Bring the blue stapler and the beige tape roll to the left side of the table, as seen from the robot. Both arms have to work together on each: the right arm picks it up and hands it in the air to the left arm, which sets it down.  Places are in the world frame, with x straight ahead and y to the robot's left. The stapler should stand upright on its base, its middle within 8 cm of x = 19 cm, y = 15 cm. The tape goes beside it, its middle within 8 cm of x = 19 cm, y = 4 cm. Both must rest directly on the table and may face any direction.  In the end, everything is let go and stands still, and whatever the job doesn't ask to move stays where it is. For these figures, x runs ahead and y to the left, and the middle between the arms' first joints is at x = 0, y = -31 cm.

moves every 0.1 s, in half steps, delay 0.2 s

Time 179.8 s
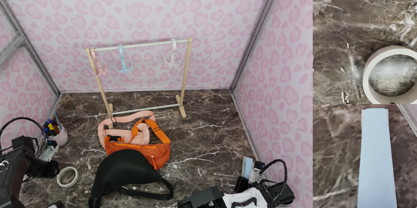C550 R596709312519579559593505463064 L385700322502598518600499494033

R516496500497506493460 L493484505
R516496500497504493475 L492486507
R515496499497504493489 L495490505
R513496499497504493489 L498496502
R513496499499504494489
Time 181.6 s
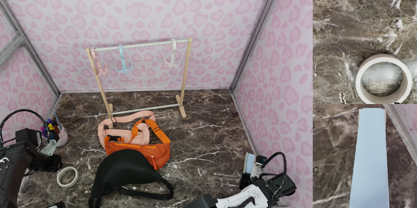C550 R595695316523579556594496467032 L391690329502597523600500492044

R402438534474474498490 L591432543500462471506
R415438530478480489490 L598442538495462468509
R423434534483482482490 L601446535493460466506
R424434537491482477490 L608450532492462463507
R424432538495484474490 L610452530490462463500
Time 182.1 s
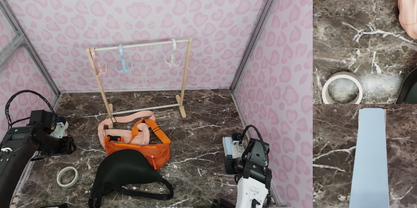C550 R573682327510586550599489500032 L409674340510595530599487506057

R414432536504482472490 L615456527486462462500
R405432539510480472490 L617458526483464464500
R394436534521478472490 L620462522482464463500
R386436534528478474490 L620466520479466465500
R377442530538476478490 L623470519475466464506
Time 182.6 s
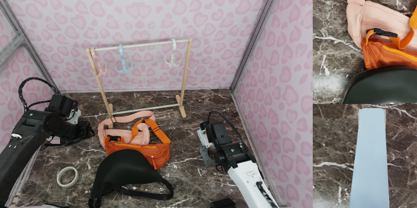C550 R549674334509587549592473530032 L432663346525592530592468522061

R373444529545474483490 L623470517473468465506
R365448527553472493490 L621474517470470467505
R358446530557470502490 L620474514470472469500
R348444532558470515490 L604480513473478476500
R342448531555470520490 L588486509477482483500
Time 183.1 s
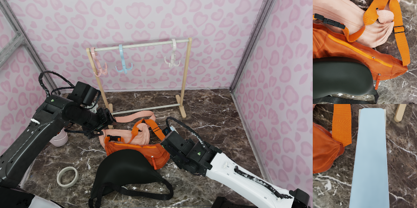C550 R520671335501576565574456551032 L455654351539589525580454538068

R352454529543482518490 L565496504482488490500
R363454525534492514490 L549502501485490495500
R394450524526500512490 L529508498488494499500
R419440523521504515490 L518514500490496500500
R456440521519508516490 L510516500492496500500
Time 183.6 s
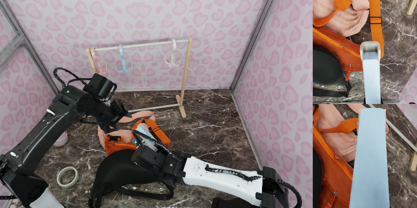C550 R492672336486565575565449556032 L468649353545587522573450546068

R478446518517510516490 L508518500492498500500
R491456514513510513490 L510518500494498501500
R491460512512508511490 L510518500494498501500
R492462510512506511490 L508516500494500501500
R492460510512506511490 L506514501
